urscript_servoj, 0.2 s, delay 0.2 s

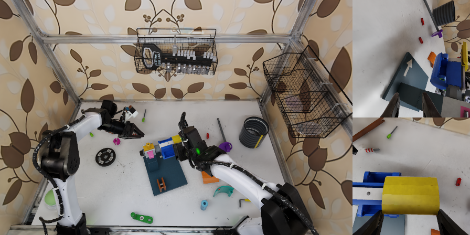R joints 37 80 56 -21 10 11, 326 -90 171, 66 28 -70, 38 -93 -1, 71. L joints -7 120 90 -50 55 7, 405 115 125, 0 -83 -56, -34 -53 78, 28. Camera -112 -78 901, 63 3 -78, 2 -100 -2
servoj([0.6520, 1.4010, 0.9721, -0.3639, 0.1827, 0.2006]) # right
rq_move(57) # right
servoj([-0.1189, 2.0863, 1.5689, -0.8649, 0.9664, 0.1290]) # left
rq_move(177) # left

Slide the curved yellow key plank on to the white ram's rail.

servoj([0.6864, 1.4164, 0.9901, -0.3751, 0.1913, 0.2324]) # right
rq_move(172) # right
rq_move(178) # left
